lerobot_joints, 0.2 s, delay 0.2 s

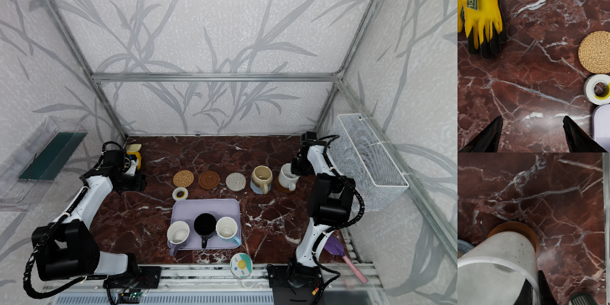R joints -10 111 90 -59 3 3, 400 -387 98, 17 -8 -98, -24 -97 4, 7. L joints 9 81 61 -45 3 8, 327 343 131, 41 0 -91, 0 -100 0, 70. Camera -117 -56 883, 64 0 -77, 0 -100 0
{"right_j1.pos": -10.2, "right_j2.pos": 110.7, "right_j3.pos": 90.5, "right_j4.pos": -58.9, "right_j5.pos": 3.1, "right_j6.pos": 3.0, "right_grip.pos": 8, "left_j1.pos": 9.1, "left_j2.pos": 81.0, "left_j3.pos": 61.1, "left_j4.pos": -45.5, "left_j5.pos": 3.5, "left_j6.pos": 8.3, "left_grip.pos": 75}

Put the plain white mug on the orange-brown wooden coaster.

{"right_j1.pos": -10.3, "right_j2.pos": 110.6, "right_j3.pos": 88.6, "right_j4.pos": -56.4, "right_j5.pos": 2.9, "right_j6.pos": 2.6, "right_grip.pos": 0, "left_j1.pos": 9.1, "left_j2.pos": 81.0, "left_j3.pos": 61.1, "left_j4.pos": -45.5, "left_j5.pos": 3.5, "left_j6.pos": 8.3, "left_grip.pos": 75}
